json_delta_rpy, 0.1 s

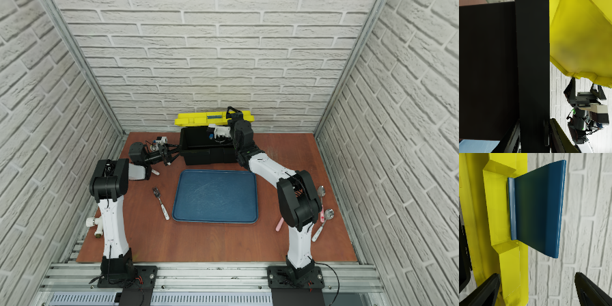R 553 -66 299, 97 25 -3, 3 1 100, 81. L 518 180 120, 41 -91 0, 2 1 100, 27. Camera -121 -58 895, 62 -1 -78, 0 -100 1

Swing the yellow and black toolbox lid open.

{"right": {"position": {"x": 9.7, "y": -0.3, "z": 4.8}, "rotation": {"roll": 0.0, "pitch": -0.3, "yaw": -0.2}}, "left": {"position": {"x": -0.2, "y": -1.0, "z": 0.1}, "grip": 0.00}}
